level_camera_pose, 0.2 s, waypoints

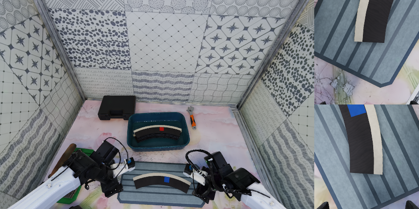R 195 730 209, -35 92 18, 46 1 89, 79. L -154 705 219, 30 95 9, 44 -5 -90, 78. Camera 820, 2 72 69, 100 -2 0
R549682302465592518546501589079 L461676305530595509544495410078

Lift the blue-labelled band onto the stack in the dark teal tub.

R549682303465592518547501588079 L468679308536592513538498407078
